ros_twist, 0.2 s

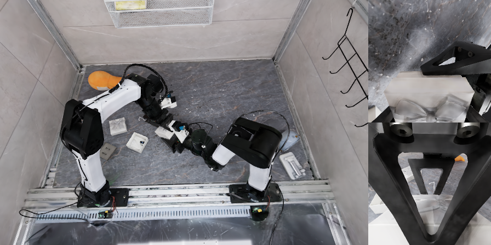R 247 34 79, 57 79 -22, 81 -58 0, 78. L 261 48 102, -33 -42 -85, -50 -69 53, 73. Camera -122 -36 829, 49 1 -87, -3 -100 -2

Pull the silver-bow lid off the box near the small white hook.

right_twist: {linear: {x: -0.003, y: 0.003, z: 0.001}, angular: {x: 0.00, y: -0.01, z: 0.03}}
right_gripper: {position: 0.071}
left_twist: {linear: {x: 0.000, y: 0.000, z: 0.000}, angular: {x: 0.00, y: 0.00, z: 0.00}}
left_gripper: {position: 0.071}
